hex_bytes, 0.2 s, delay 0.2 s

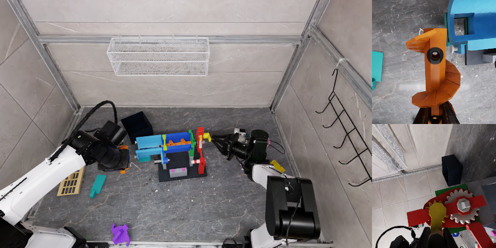R 120 685 498, -79 17 58, 2 97 -25, 16. L -239 687 380, 9 95 29, 99 -11 4, 17. Camera 873, 0 76 65, 100 0 0

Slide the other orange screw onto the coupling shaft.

800800800800800800DC98A27FA7AD7FD80E9E2FFF
